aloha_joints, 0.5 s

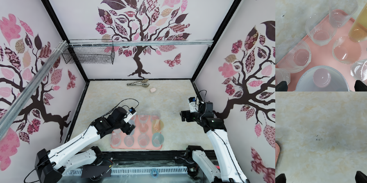R joints -4 48 47 -50 -6 -8, 241 -303 193, 64 7 -76, 11 -99 0, 89. L joints -48 59 47 -39 3 3, 194 91 173, 41 -48 -77, -76 -65 0, 89. Camera -115 40 887, 62 -1 -78, -2 -100 -1
[-0.844, 1.031, 0.821, -0.672, 0.048, 0.045, 0.99, -0.071, 0.832, 0.820, -0.871, -0.108, -0.147, 0.99]

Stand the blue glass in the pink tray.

[-0.393, 0.817, 0.821, -0.896, 0.059, 0.066, 1.00, -0.071, 0.832, 0.820, -0.871, -0.108, -0.147, 1.00]
